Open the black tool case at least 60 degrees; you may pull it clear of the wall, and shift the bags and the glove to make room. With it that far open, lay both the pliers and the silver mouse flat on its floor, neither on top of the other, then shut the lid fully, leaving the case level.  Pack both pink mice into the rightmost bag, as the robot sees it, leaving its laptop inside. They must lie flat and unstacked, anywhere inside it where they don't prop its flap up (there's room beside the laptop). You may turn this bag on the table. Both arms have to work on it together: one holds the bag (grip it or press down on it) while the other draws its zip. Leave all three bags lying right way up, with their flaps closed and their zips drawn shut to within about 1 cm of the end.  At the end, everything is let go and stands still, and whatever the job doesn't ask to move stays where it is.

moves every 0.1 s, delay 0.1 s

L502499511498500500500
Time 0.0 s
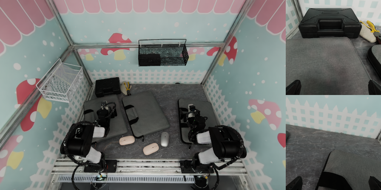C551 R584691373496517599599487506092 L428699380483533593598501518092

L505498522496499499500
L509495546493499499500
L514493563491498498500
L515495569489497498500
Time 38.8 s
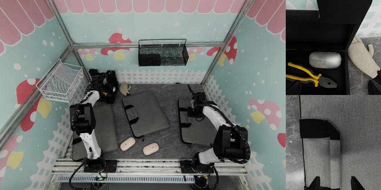C551 R591698363506595532599499486042 L423681425507557582600502490091

L503485500503503499500
L501487500503502499500
L500492500
L500496501
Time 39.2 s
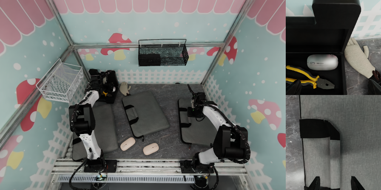C551 R591698363506595532599499486042 L424678424510555583599501488091

L499498501
L500499501
hold
hold
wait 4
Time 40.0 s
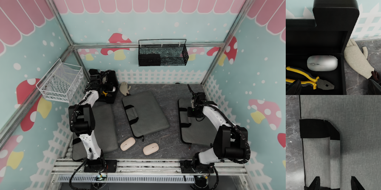C551 R591698363506595532599499486042 L424677424510554583599501487091

L499503502499493495500
L499506504498487491500
L498511506496479484500
L497515508495473480500
L499521510494469476494
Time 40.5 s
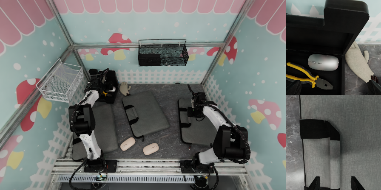C551 R591698363506595532599499486042 L423676425505554584600492499091

L498529509492468475494
L496539508489466473493
L495544505488466473500
L495543504487465473495
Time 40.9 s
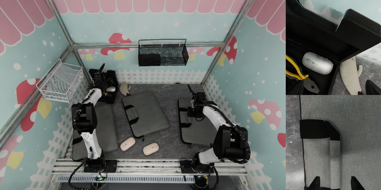C551 R591698363506595532599499486042 L424677429494556582590467530083

L496543503488465473500
L496542502488465474500
L496544500487465474500
L496546499486466474494
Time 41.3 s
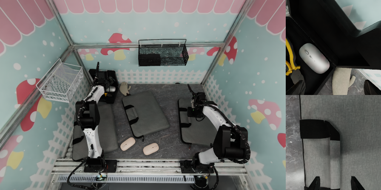C551 R591698363506595532599499486042 L424680432486562577569450553080

L497547498486466474494
L498552497485466474494
L499557497484466474500
L500560498485473480500
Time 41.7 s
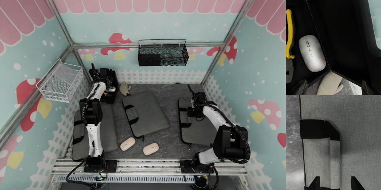C551 R591698363506595532599499486042 L423684437482570569535439571073

L501562497486480487500
L501554492487488493500
L501543491489492497500
L501532492491495500500
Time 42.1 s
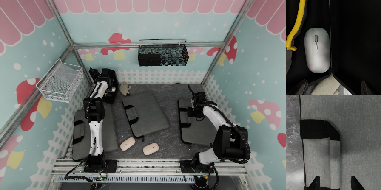C551 R591698363506595532599499486042 L423693438482577561513440579072

L501527493492497501500
L501528493492498501500
L501531492492498502500
L501529493492498501500
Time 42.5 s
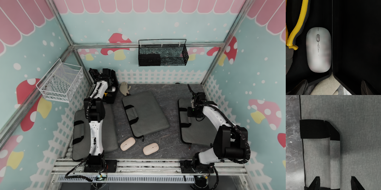C551 R591698363506595532599499486042 L423693438481578560511441580072

L501522494494499501500
L500513495496499501500
L498504497
L498500499
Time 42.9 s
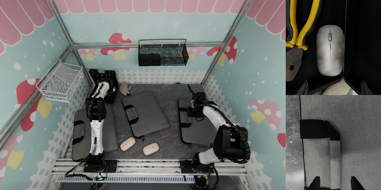C551 R591698363506595532599499486042 L424700437479581555510446583072

hold
hold
L500498500
L500497500
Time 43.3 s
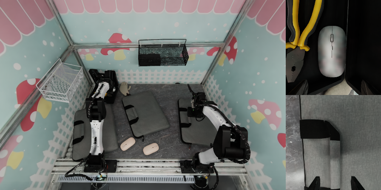C551 R591698363506595532599499486042 L424701436479581554510446584072

L500496501
L500495502
L500494502
L500494502
L499500505
L498506507
L497515512
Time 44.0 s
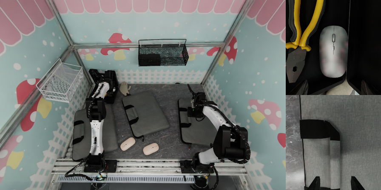C551 R591698363506595532599499486042 L424701436479581554510447584072

L496525515
L496531517
L496531516
L496524515
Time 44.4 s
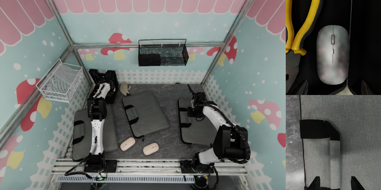C551 R591698363506595532599499486042 L424707439479581555510446584072

L495516515
L494510513
L494510511
L495509507
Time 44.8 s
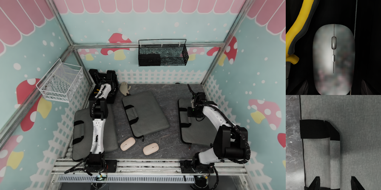C551 R591698363506595532599499486042 L423711443479581555510446583072

L496509505
L496508503
L497508502
L496508502499501500489
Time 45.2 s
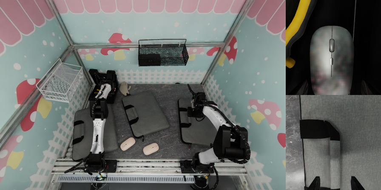C551 R591698363506595532599499486042 L423711444479580556510445583072

L497507501499501499489
L499506501499501499486
L500502500499501499491
L502500500500501500495
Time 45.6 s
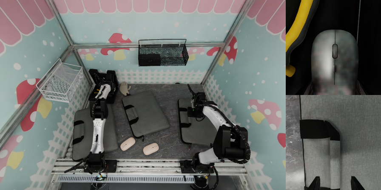C551 R591698363506595532599499486042 L422713444479581555510446583058

L502500499500501500495
L502500497498501500495
L503501495497501500505
L503501492495501500500
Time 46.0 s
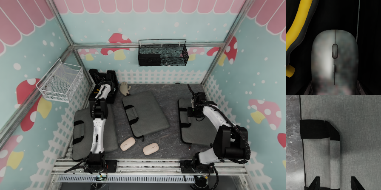C551 R591698363506595532599499486042 L422713444479581555511446584058

L503501490493500500500
L503501489493500500500
L503502489493499501500
L503502490495499501500
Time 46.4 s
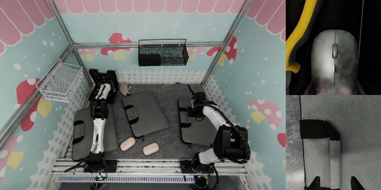C551 R591698363506595532599499486042 L422713442480583551511450586058

L502501493497499501500
L500501495
L499501495
L500501495
L500501495
L499501495498499501514
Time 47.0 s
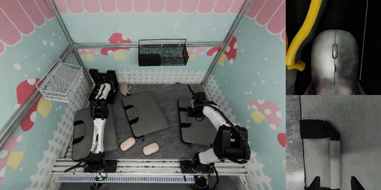C551 R591698363506595532599499486042 L422714441480584550511452587058

L499501495498499501508
L499500496
L499500496
L499490493
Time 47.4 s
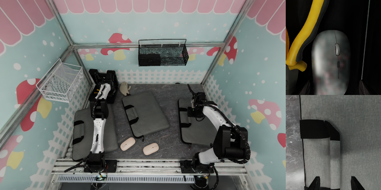C551 R591698363506595532599499486042 L422714441479585549511452587066

L499482490
L499468485
L498454484
L498438484503500500500
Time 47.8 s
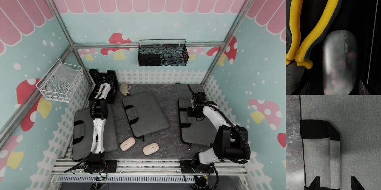C551 R591698363506595532599499486042 L422713437479587545511457589066

L497428484505501501500
L499433486507509506500
L499444486508518512500
L501457490509528519507
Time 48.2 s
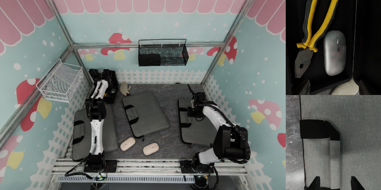C551 R591698363506595532599499486042 L421696428478586545517458589066

L501460500513535523507
L502459509517540526509
L504456514520543528505
L506453517522546529507
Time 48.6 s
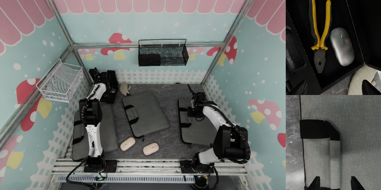C551 R591698363506595532599499486042 L421694421478582552550463579076

L508451518522547529505
L508449518523548529507
L507449517522548529505
L507450514522548529507
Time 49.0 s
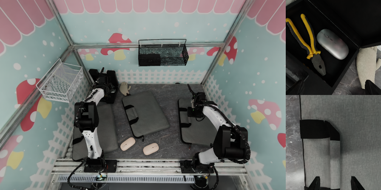C551 R591698363506595532599499486042 L422690420488571569588476541085

L509451512522548529505
L510454511520541524500
L511457511519535520500
L511461512516524513500
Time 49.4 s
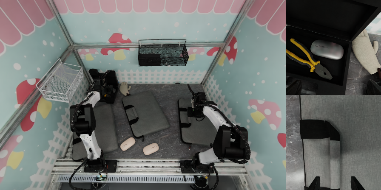C551 R591698363506595532599499486042 L422686419501564577600495503089

L509466511514516507500
L507468511513510503500
L505469511512507501500
L504470510512506501500
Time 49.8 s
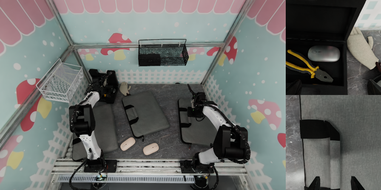C551 R591698363506595532599499486042 L424685420505563578600500493089

L503470510511505500500
L502472509510504500500
L501478507508502500500
L500485506506501500500
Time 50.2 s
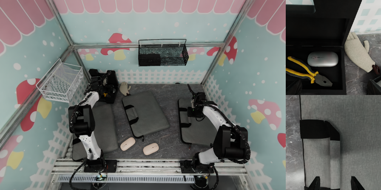C551 R591698363506595532599499486042 L424679421509557582599501489089

L500491505503500500500
L500496503
L499498501
hold
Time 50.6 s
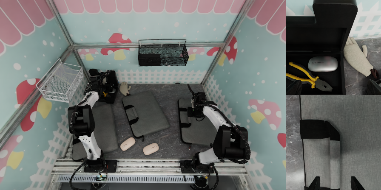C551 R591698363506595532599499486042 L425677422509554583599501488089

hold
hold
hold
L500503500
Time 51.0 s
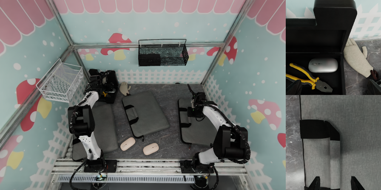C551 R591698363506595532599499486042 L425676423509554584599501488089

L500503499
L500504499
L500504499
L500504499
L500503500
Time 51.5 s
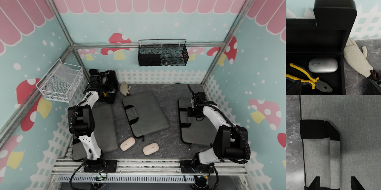C551 R591698363506595532599499486042 L425676423509554584599501488089

L500503500
L500502500
L500502500
hold
R501509501 L502498509503500500500
R502518502500499500500 L503494518505501499500
R503527502 L505486534510500499500
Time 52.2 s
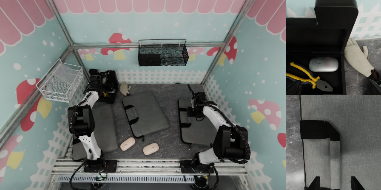C551 R591697364506594534599499486042 L424675423509553584599502489089

R503536499 L505483547513500498500
R503537499 L508484553514500498500
R502534499 L510485553514501498500
R501525500 L509490546511500498500
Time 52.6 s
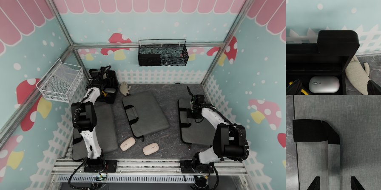C551 R592704364506594534599499486042 L425670436509544590599501489089

R501517499 L507495540508500499500
R501514498 L506501535504500499500
R501514496497499501500 L505506534
R501515494497499501500 L505512529
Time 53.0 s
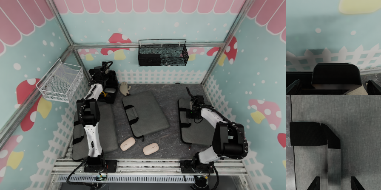C551 R592706365506593536599499486042 L427664451510533594599502489089

R501515493496499501500 L505518524497500499500
R500513494496499500479 L504522513496500499500
R500507497498499500479 L504522506495500499500
R500503499499499500468 L503520502496500500500
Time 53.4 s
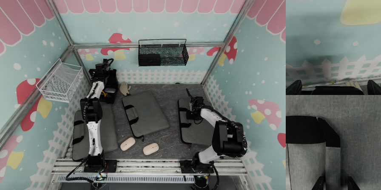C551 R592709364505594533599500487027 L428665456510533594599502489089

R502501498499500499478 L503517503497500500500
R502501498499500498482 L503515503497501500491
R502501498499500499482 L504515503497501500491
R500501500499497499482 L504514503498501500483
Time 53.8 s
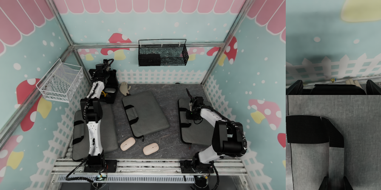C551 R591709364503594533599501488018 L428666456510534594599501489084

R498501501499495499490 L501512501498500500488
R493500504499489499490 L499507501499500500493
R489499507500484499490 L497506500
R485499510500479499490 L497506492
